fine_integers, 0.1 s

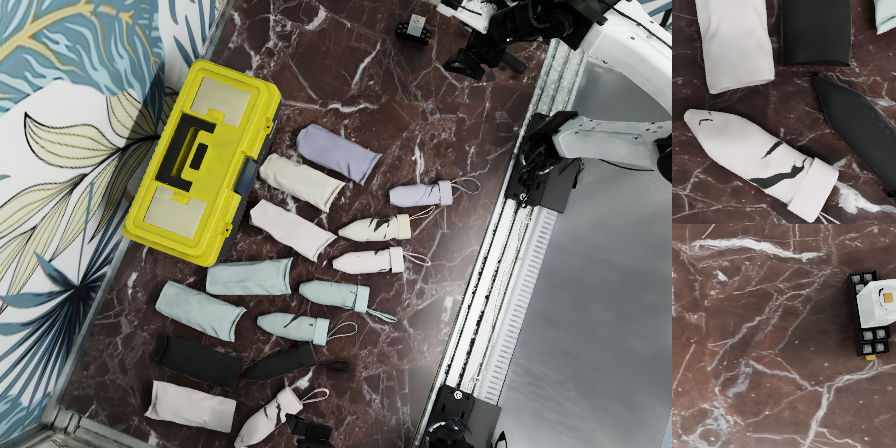R 249 -400 161, 53 -3 -85, -6 -100 -1, 93. L 297 368 174, 56 1 -83, 0 -100 -1, 93. Camera 312 72 909, 4 -11 -99, -94 -35 0
24851,-40046,16071,30078,-1006,8624,9338,29738,36845,17370,-29910,7,-9219,9340

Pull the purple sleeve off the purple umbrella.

24859,-40024,16073,30082,-996,8648,9398,29958,36662,17732,-29964,140,-9571,9414
